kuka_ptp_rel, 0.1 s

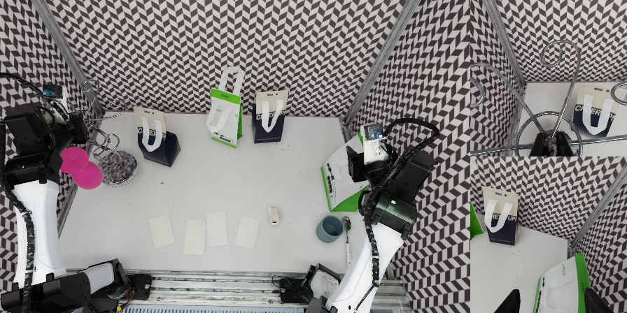R joints -31 56 76 -43 -31 -29, 292 -374 396, 94 4 -35, 14 -95 27, 52. L joints 17 69 86 -39 11 9, 360 382 405, 92 8 -39, 6 -100 -6, 12. Camera -130 -38 970, 55 -1 -83, 2 -100 3

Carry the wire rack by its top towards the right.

R: GRIP(52.6)
L: PTP_REL {A1 -2.16, A2 -1.39, A3 -0.90, A4 -0.26, A5 -0.91, A6 -0.42}
L: GRIP(0.0)
